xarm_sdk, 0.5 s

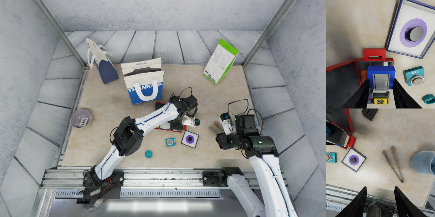R 176 -288 145, 32 8 -94, 25 -97 0, 56. L 275 -77 45, -3 -6 -100, -99 14 2, 44. Camera 0 0 850, 43 0 -90, 0 -100 0
right.set_servo_cartesian([176.5, -287.8, 144.6, 179.8, -19.5, 14.6])
right.set_gripper_position(522)
left.set_servo_cartesian([274.9, -77.4, 45.2, 179.0, -3.4, -97.9])
left.set_gripper_position(405)

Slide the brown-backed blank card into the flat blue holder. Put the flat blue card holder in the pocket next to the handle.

right.set_gripper_position(529)
left.set_servo_cartesian([280.6, -72.2, 39.0, 180.1, -1.2, -98.6])
left.set_gripper_position(0)
